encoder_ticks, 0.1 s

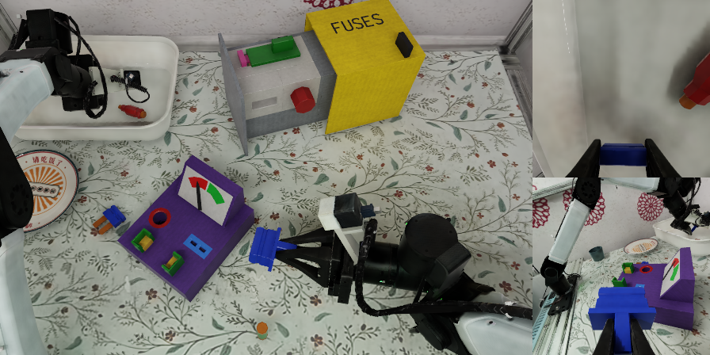R joints 33 78 17 51 -45 11, 203 -28 163, 19 98 -10, 94 -21 -28, 12. L joints 6 140 116 -33 0 90, 601 358 45, 56 3 -83, -82 -8 -56, 37. Camera 15 5 708, 49 -1 -87, -1 -100 0
2419,2931,2237,2632,1532,2176,12,2120,3645,3370,1677,2053,3069,37

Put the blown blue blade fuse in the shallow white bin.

2419,2931,2237,2632,1532,2176,0,2119,3650,3384,1675,2044,3074,60
